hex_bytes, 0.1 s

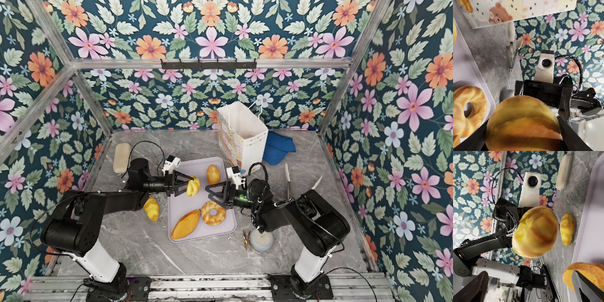R -57 717 395, -98 0 21, 5 98 21, 90. L -135 724 438, 99 10 10, 12 -98 -15, 61. Camera 893, 0 77 63, 100 0 0

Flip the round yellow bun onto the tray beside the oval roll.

7FE8088117FE7F67F50BF7FD7FD7F77F68087F36B6
